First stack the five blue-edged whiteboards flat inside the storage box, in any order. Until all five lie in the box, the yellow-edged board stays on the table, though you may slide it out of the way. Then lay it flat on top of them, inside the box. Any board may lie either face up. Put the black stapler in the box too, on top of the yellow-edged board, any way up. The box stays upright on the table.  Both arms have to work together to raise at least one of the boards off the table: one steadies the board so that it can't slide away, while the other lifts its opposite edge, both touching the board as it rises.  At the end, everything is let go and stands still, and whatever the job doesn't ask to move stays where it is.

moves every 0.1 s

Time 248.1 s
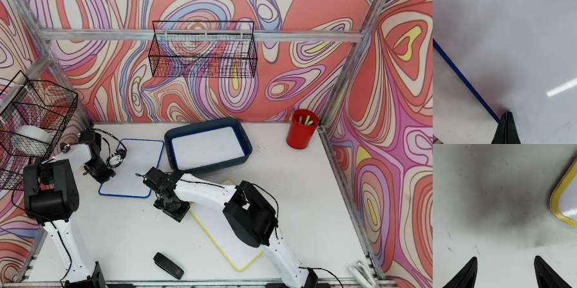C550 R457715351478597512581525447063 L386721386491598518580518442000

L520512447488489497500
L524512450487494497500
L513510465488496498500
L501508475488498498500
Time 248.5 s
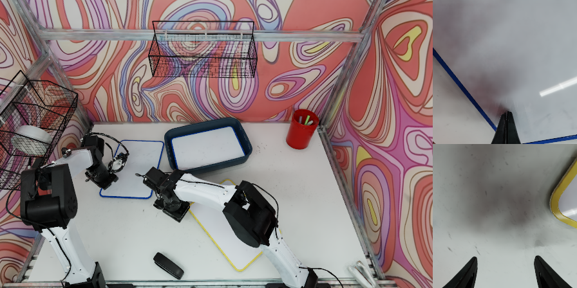C550 R457715351478597512581525447063 L389721380491598516583517446000

L493505481489498498500
L490502486489499498500
L489490488491499499500
L491478489492500499500
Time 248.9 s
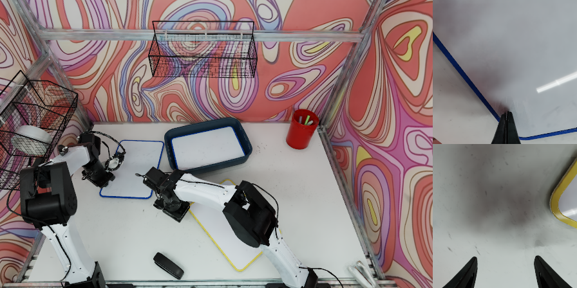C550 R457715351478597512581525447063 L386720380492599512584513447000

L505483498490501494500
L514493504488501491500
L520505505486501488500
L520512494485501490500
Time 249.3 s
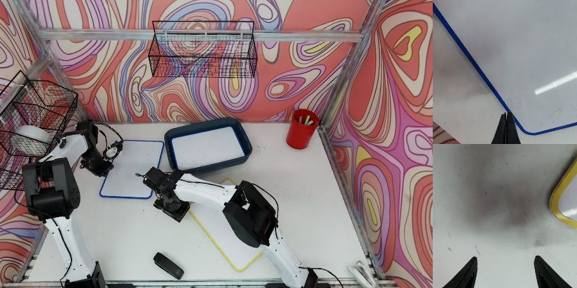C550 R457715351478597512581525447063 L387716388497599510584508446000

L521511489485501490500
L521506490486500491500
L519505493488499492500
L517506491488499493500
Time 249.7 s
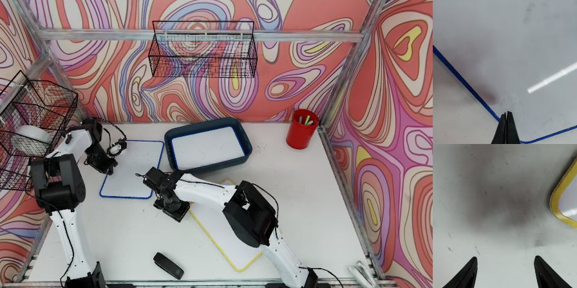C550 R457715351478597512581525447063 L391717391504600504584499445000

L516507487488499493500
L515506488489499494500
L514506489489499494500
L515505489490499494500
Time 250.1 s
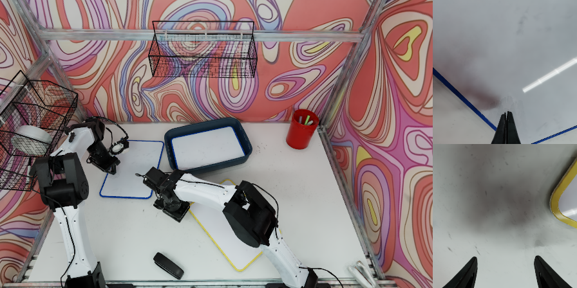C550 R457715351478597512581525447063 L393718393509600501583493445000

L513505488490499495500
L511504485491499496500
L509503485491499497500
L507503485492499498500
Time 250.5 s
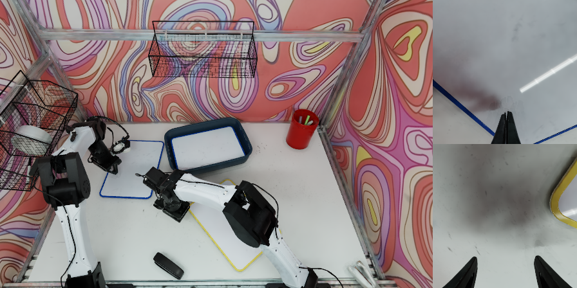C550 R457715351478597512581525447063 L394718393511599499583490446000

L507503486492499498500
L507504486493499498500
L506504488494500499500
L504503491496500499500
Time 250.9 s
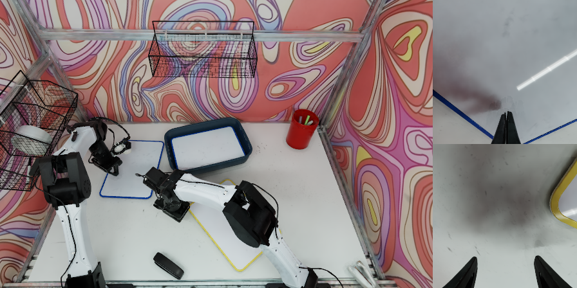C550 R457715351478597512581525447063 L396718391512599495583487447000

L502502494497500499500
L500502496
L500502497
L499501499
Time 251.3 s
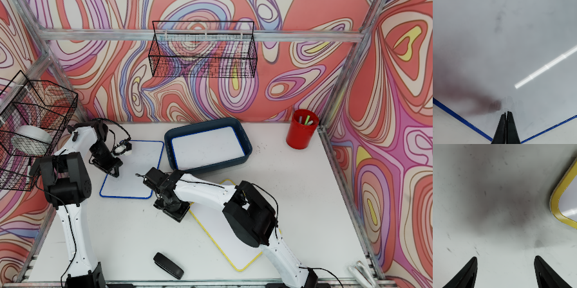C550 R457716351478597512581525447063 L396719389513599492583485447000

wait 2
L501491499503505501500
L502481499506510502500
L503471498509513502500
L503459501513514503500
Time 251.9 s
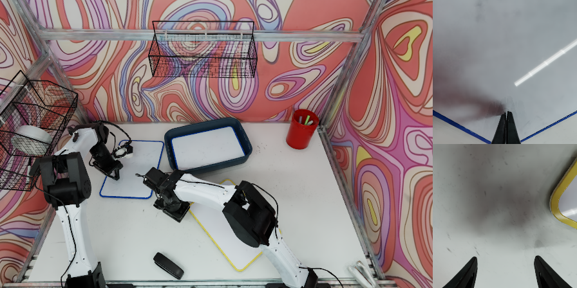C550 R457716351478597512581525447063 L397719386513599490580484443000

L502451504516515504500
L502451505517515504500
L503449499518518505500
L505445494519521506500
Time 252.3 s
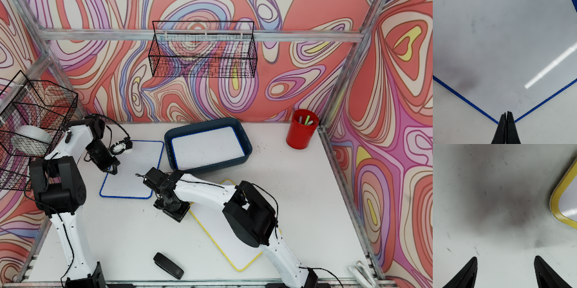C550 R457716351478597512581525447063 L399707385512599501572492431000

L506441493521523507500
L506438496523524509500
L504447506523524510500
L502457515522524511500
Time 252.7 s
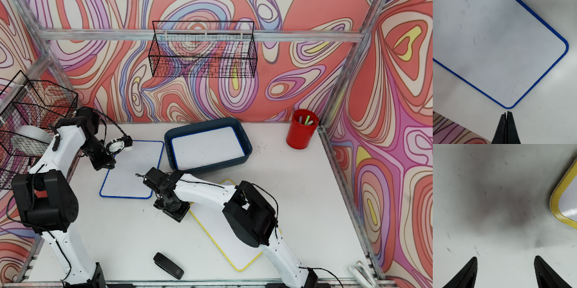C550 R457716351478597512581525447063 L402692383509598516556508417000

L499474532520521511500
L497486543518518510500
L496490550517515509500
L495496556516513509500
